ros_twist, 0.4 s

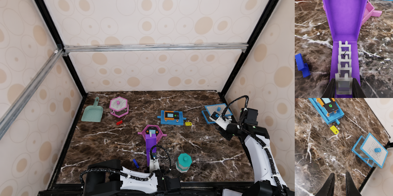R 329 -336 197, 60 23 -77, 69 -62 36, 18. L 163 18 45, 73 10 -67, 11 -99 -2, 25. Camera -109 38 907, 67 2 -74, 2 -100 -1

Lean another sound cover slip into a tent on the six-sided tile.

right_twist: {linear: {x: -0.052, y: 0.103, z: -0.020}, angular: {x: 0.15, y: 0.00, z: -0.21}}
right_gripper: {position: 0.042}
left_twist: {linear: {x: -0.014, y: -0.001, z: 0.061}, angular: {x: -0.01, y: 0.00, z: -0.01}}
left_gripper: {position: 0.021}
